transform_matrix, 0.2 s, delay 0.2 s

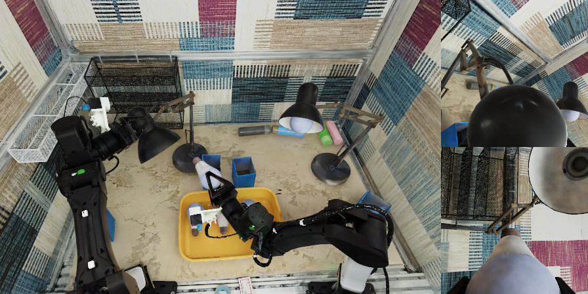R 251 103 254, 77 59 22, -25 -3 97, 64. L 331 287 408, 79 -60 -10, -33 -56 76, 58. Camera -163 71 886, 65 0 -76, 1 -100 0
right matrix: -0.581 -0.251 0.774 0.251 0.804 -0.030 0.594 0.103 -0.126 0.967 0.220 0.254; gripper: 0.064
left matrix: 0.510 -0.331 0.794 0.331 0.567 -0.564 -0.600 0.287 0.647 0.756 -0.100 0.408; gripper: 0.058

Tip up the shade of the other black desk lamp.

right matrix: -0.599 -0.266 0.755 0.247 0.792 -0.053 0.609 0.109 -0.122 0.962 0.243 0.262; gripper: 0.059
left matrix: 0.642 -0.090 0.761 0.335 0.685 -0.380 -0.622 0.291 0.345 0.921 -0.182 0.409; gripper: 0.040
